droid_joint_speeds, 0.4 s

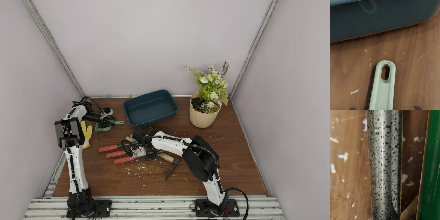R joints 54 115 86 -50 3 -47, 258 29 44, 16 12 -98, 97 16 18, 38. L joints 14 148 123 -69 55 97, 497 288 34, 16 -80 -58, -98 -17 -3, 46. Camera -127 -70 883, 65 1 -76, 0 -100 -1

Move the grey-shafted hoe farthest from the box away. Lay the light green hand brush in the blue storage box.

[0.00, 0.08, 0.01, 0.03, 0.00, 0.01, 0.60, -0.02, 0.03, -0.02, 0.05, 0.00, -0.05, 0.51]
